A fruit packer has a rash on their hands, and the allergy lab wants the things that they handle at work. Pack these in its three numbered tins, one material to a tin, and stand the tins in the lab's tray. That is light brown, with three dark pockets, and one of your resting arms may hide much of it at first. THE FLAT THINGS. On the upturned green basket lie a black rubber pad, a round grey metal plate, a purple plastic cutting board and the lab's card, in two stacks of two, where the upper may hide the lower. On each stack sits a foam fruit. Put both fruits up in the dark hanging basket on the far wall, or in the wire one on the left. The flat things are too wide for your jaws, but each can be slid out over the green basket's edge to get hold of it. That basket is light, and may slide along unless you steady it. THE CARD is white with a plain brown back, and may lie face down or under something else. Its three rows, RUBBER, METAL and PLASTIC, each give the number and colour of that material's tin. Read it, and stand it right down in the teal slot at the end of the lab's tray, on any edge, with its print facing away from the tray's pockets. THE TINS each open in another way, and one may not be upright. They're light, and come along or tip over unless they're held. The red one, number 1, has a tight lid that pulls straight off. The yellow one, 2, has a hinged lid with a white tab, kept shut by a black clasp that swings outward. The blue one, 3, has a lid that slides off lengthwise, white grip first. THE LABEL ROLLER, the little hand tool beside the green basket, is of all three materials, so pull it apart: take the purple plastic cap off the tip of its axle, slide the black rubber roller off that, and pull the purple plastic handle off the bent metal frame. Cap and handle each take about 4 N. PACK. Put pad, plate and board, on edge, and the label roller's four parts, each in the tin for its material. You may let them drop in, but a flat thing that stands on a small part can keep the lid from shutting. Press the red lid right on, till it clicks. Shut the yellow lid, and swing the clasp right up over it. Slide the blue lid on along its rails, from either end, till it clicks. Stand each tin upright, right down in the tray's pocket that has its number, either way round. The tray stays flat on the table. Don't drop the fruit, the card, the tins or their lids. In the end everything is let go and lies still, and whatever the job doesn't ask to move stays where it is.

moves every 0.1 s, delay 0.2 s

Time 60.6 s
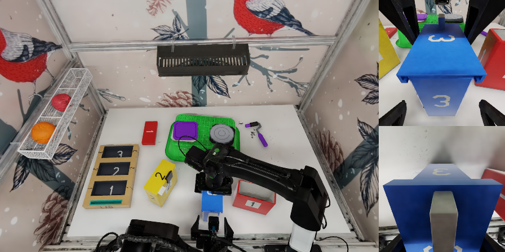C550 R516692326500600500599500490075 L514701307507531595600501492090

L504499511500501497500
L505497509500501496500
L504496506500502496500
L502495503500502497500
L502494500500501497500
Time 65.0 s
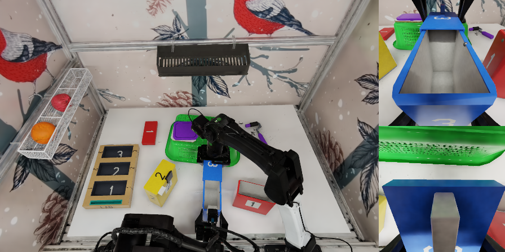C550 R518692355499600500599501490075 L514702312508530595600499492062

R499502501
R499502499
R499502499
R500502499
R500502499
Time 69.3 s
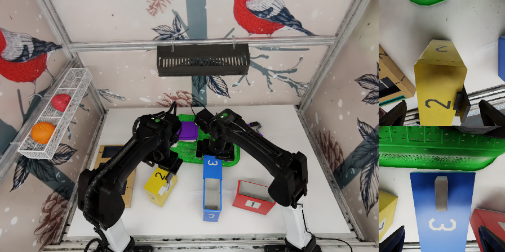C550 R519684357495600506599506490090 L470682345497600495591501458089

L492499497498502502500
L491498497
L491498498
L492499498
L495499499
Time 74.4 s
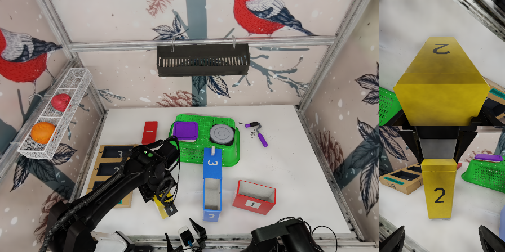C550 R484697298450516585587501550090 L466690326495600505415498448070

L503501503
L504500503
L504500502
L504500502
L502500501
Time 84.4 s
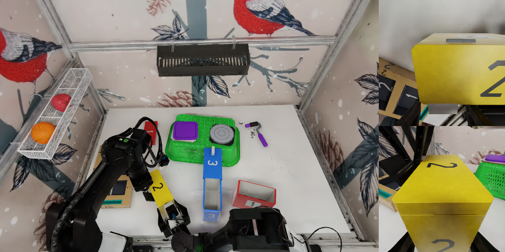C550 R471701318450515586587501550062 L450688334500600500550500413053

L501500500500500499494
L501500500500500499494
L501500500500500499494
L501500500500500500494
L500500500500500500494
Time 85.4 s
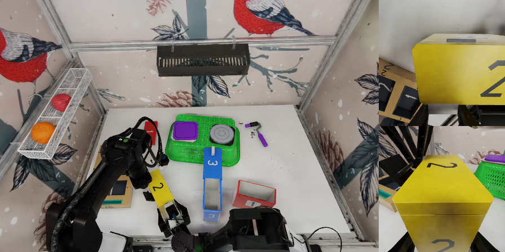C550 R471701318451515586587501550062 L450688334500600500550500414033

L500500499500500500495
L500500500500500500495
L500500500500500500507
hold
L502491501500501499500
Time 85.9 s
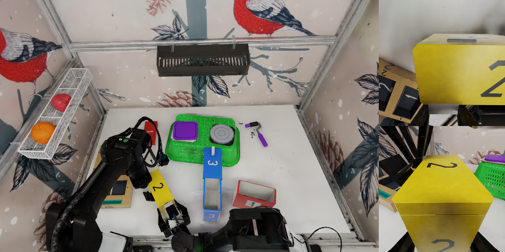C550 R471701318451515586587501550062 L450688334500600500550500414032

L503481502501501498500
L509470505501501497500
L514461508503501496500
L522459513504500495500
L525462514504500495500
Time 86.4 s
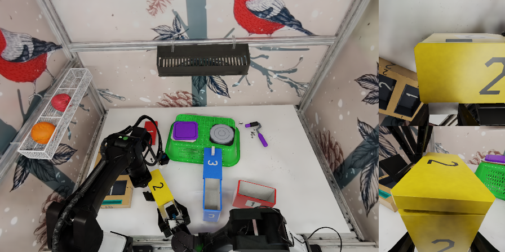C550 R471701318451515586587501550062 L451684335501600499550498413032

L529469517504499495500
R498500499 L532473518504499495500
R497500498 L535479520505499494500
R496500498 L539484522506498493500
R496500497499497499490 L538490521506498492500
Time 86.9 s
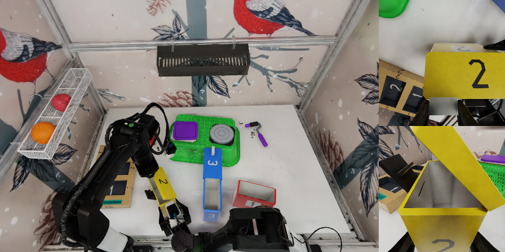C550 R473701320454515587588501547062 L460675340502600500548499412032

R495500497500496499490 L540495522506497490500
R495501497500496499490 L542500523506496488500
R494501496500496498490 L544505525506496487500
R494501496500496498490 L546509526506496486500
R494501496500496497490 L548513528506496485500
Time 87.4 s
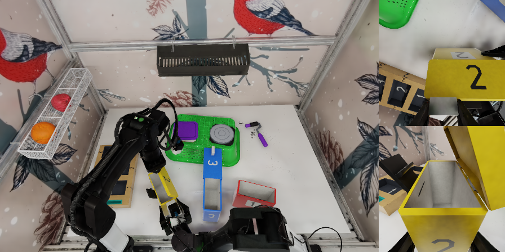C550 R473701320455515588589503546062 L464673342499600501546501411032

R494501496501496497490 L547513527506495485500
R494501496501495497490 L546513526506495485500
R493501496501495497490 L545513525505495485538
R493501495501495496490 L544513525505495485538
R493501495501495496490 L539517515500498487522
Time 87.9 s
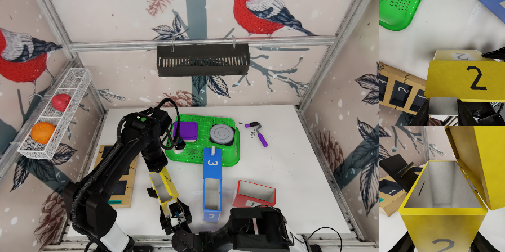C550 R473701320455514588589504545062 L465673344500600504547504412040

R496500497 L519516500495499495500
R498500499 L507504500498499498500
L503497501
L501496500
L500496501
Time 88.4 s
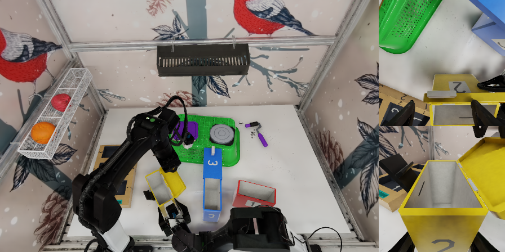C550 R472701319451515586587499550062 L476678349512599505550499413069

L499496501
L499496502
L499498502
L498499501
L498500501
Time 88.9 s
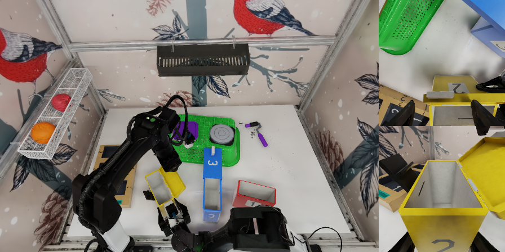C550 R471701319451516586587500550062 L477677349513599507550499413069

hold
hold
hold
hold
hold
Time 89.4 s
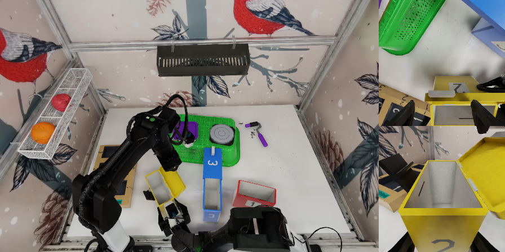C550 R471701319451516586587500550062 L477677350513599507550500413069

R502500500500501500530
R502500500500501500530
R501500500500501501526
R502496503501502503500
R503495504501503503500
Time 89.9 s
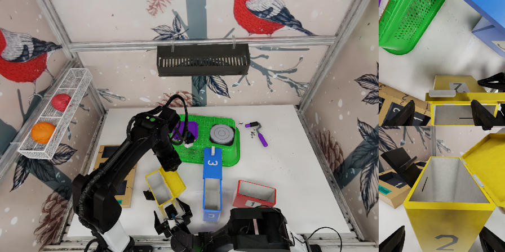C550 R471703318449517584586499552090 L477677350512599507550500413069

R502495504501503503500
R509494494501503503500 L499490499
R514493484501502502500 L497479498
R523486471501505502500 L496471499502495496500
R529475464500508503500 L493470498502490493500
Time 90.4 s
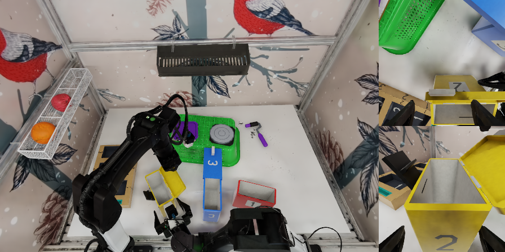C550 R471702317450516585586500551090 L477675350512599507550500413069

R532451476500515505500 L490481504502478485500
R535438491500521505500 L489486511505467476500
R537433517500524502487 L489494519507459468489
R535432533499523499487 L494500527509456462489
R535445553497519494479 L499506538509456456485
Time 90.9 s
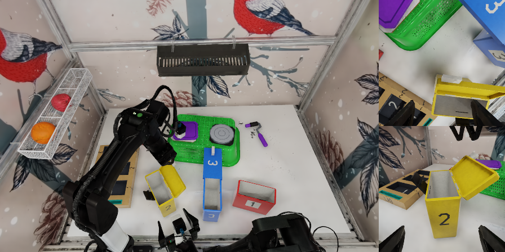C550 R479684306459514590591509540085 L471669352524596515570494429065

R535456569495516491486 L502508545510457453491
R532474580493510489482 L502507551510461449487
R524485580490503490489 L502503554511464448491
R516496580488496491484 L502498555511470448486
R510500579486492493489 L502494553511475449490
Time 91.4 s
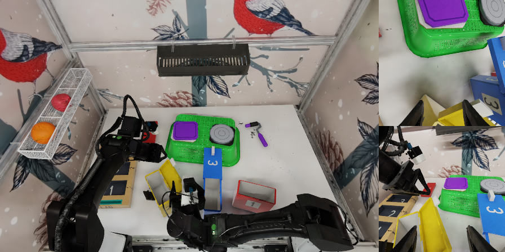C550 R492665334482520596598510516055 L465683363550577538586455478042

R506506577485487495484 L502492550511481452486
R503510576485485496490 L501495547510485454491
R500521575484482496486 L501495543509490457488
R497531574482480495491 L501492540510493460492
R496539572481477496492 L501488538510496463494
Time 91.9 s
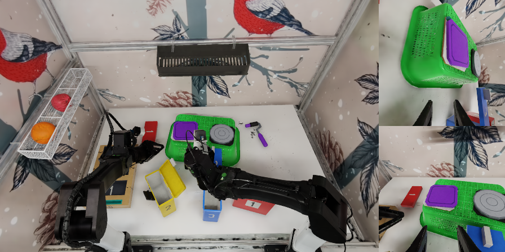C550 R501664369479535591598512517031 L464693379568545558554416503021

R497541569481476498500 L501487534510498465500
R497541562481474499500 L503484529510500470500
R496541557481474500500 L504480526510502474500
R494538541483475500500 L507472523512503480500
R494535529485477500500 L508471519512503484500
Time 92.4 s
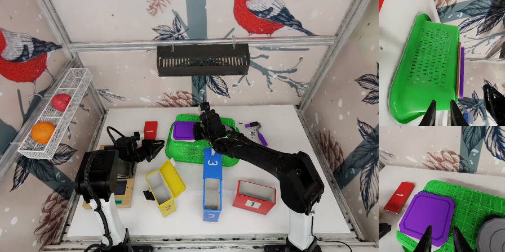C550 R505678402464554576593517532024 L464702392575519563516402510016

R493532513487480499500 L511476513510503488500
R493529506489483499500 L513481510507503491500
R494526499492487499500 L512485504506503494500
R496524496495491499500 L508486501505502496500
R499521497497494500500 L503489498505501497500
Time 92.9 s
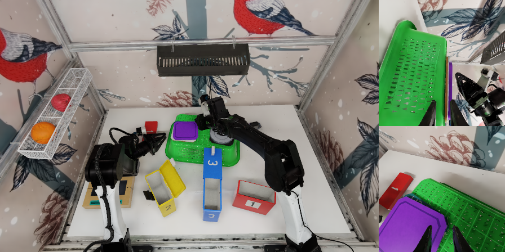C550 R504687412451562561586523546024 L467698400578505563502400505016

R501520499498496500500 L501491498505500498500
R502520500498497499500 L501491499505500499500
R503518500498498499500 L501492498504500499500
R502515501498498499500 L501494498504500499500
R503515501 L501496498
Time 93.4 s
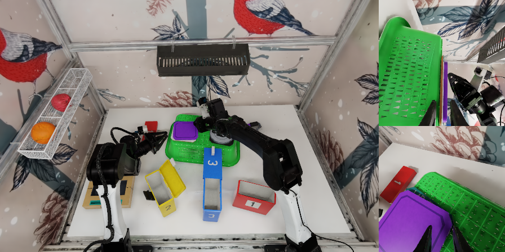C550 R503690411448563558584524548024 L467696400578502563500400503016

R503515501498498499500 L501499498
R503514501 L501501498
R503513500 L501502498
R501509499 L500504498
R500504499 L500503499
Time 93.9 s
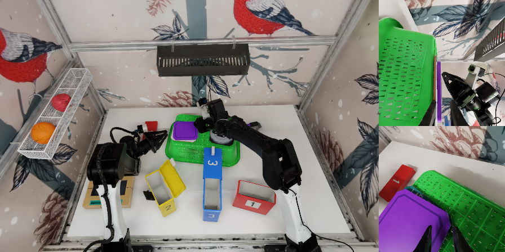C550 R504692412448564557584524549024 L468694400578499562500400499016

L500503499
L500502500
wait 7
R496501498 L504501499499501500500
R492501495500498500500 L508502498499502500500
R488500493 L511501498499503500500
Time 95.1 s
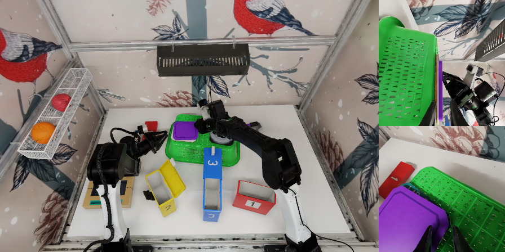C550 R504693412448564556583524549024 L468695399578499562500400500016

R488501492500497500500 L511501498
R484501489500497500500 L506501499
R481501487500496500500 L502500500
R481501487500496500500
R481501486499496500500
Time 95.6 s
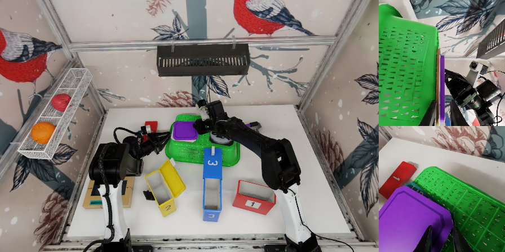C550 R502693410447564556582524551024 L472696398580500560499400501016

R482501486499496500500
R482501486499496500500
R483501486499496500500
R483501487499496500500
R487501489499497500500
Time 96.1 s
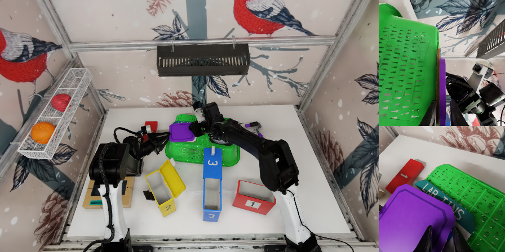C550 R497693407445564554581524554024 L472696398580500560499400501016

R490501492
R493501493
R494501494
R494501494
R494501494
R494501494
R495501495
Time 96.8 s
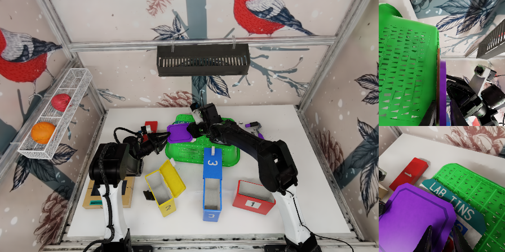C550 R495693406444564553580524555024 L472696398580500560499400501016

R498501497
hold
hold
hold
R502496500
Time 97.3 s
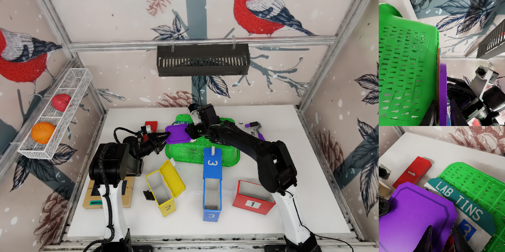C550 R493693405443564552579525556024 L472696398580500560499400501016

R502491500
R502487500 L500499500501501501484
R502483501 L500499500501501501484
R502484502 L500499500501500500494
R501484503 L501499501500500500494
R507477502503501501500 L501499501500500500494
R512470499503501501500
